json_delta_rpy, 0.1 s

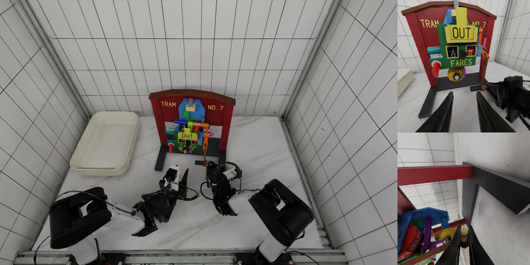R 365 -120 86, 92 14 -35, -36 1 -93, 11. L 290 3 167, 95 -32 1, -32 -95 -1, 40. Camera -120 -62 880, 64 0 -76, 0 -100 0

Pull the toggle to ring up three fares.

{"right": {"position": {"x": -1.0, "y": -0.6, "z": -5.3}, "rotation": {"roll": -0.1, "pitch": 0.2, "yaw": 0.0}, "grip": 0.00}, "left": {"grip": 0.44}}
